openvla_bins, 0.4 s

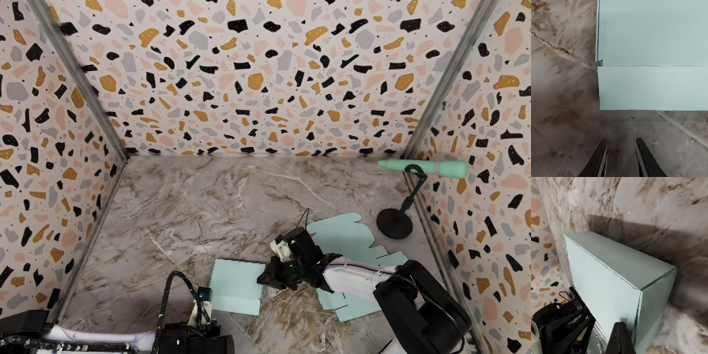R -12 294 808, -77 39 50, 64 53 56, 0. L -152 390 753, 8 9 99, 99 7 -9, 24. Camera 859, -1 -65 -76

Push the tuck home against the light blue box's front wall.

128 128 128 128 128 128 0 141 131 134 172 133 130 65
